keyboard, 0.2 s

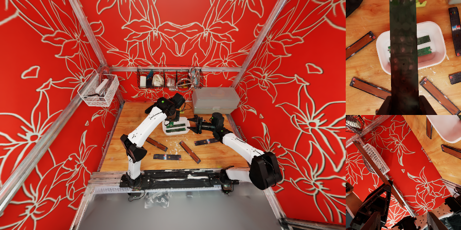R 123 604 413, -95 17 26, 0 83 -56, 54. L 5 576 438, 6 90 43, 99 -1 -11, 30. Camera 851, 1 78 63, 100 -2 0

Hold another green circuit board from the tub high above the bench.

L> d7 r1 s8 k4 q3 l10 x11
